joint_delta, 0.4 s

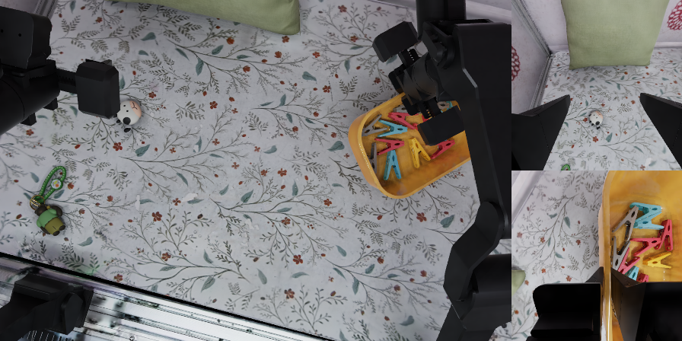R joints 17 130 129 -75 7 65, 479 -184 135, 26 -5 -97, -74 -65 -17, 3. L joints -1 70 73 -45 0 -1, 349 298 273, 75 -2 -67, -2 -100 1, 85. Camera 139 2 760, 23 5 -97, 23 -97 1

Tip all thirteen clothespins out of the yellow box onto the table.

R366290150876460634497
